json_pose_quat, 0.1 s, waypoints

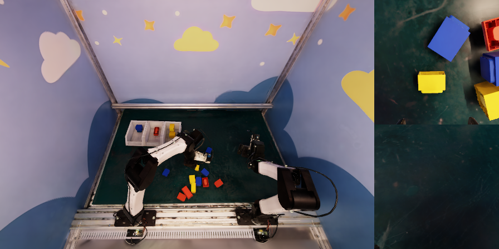R 369 -350 63, 76 -20 -62, -27 -96 -1, 97. L 265 2 76, -6 -25 -97, -98 19 1, 51. Camera -113 48 908, 63 -1 -78, -1 -100 0
{"right": {"position": [0.369, -0.350, 0.063], "rotation": [0.053, 0.890, -0.126, 0.434], "gripper": 0.097}, "left": {"position": [0.265, 0.002, 0.076], "rotation": [0.105, 0.630, -0.766, 0.077], "gripper": 0.051}}

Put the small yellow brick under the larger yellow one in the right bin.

{"right": {"rotation": [0.053, 0.890, -0.126, 0.435]}, "left": {"position": [0.264, -0.008, 0.041], "rotation": [0.105, 0.634, -0.762, 0.084]}}
